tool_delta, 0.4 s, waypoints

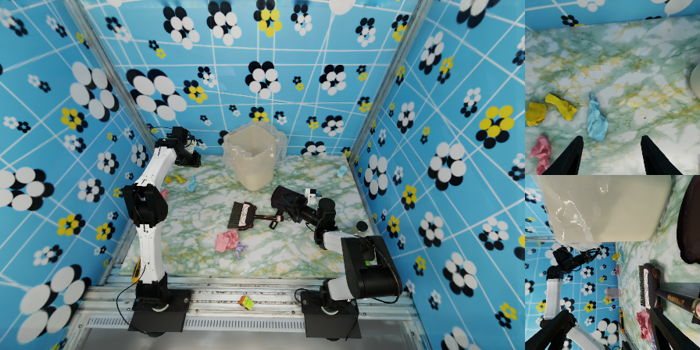R 90 710 453, -76 15 63, 16 99 -5, 81. L -347 712 679, 2 89 46, 100 2 -9, 59. Camera 874, -1 76 65, 100 1 0

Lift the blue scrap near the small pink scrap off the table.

R395448520516453506501 L457459563501477491495
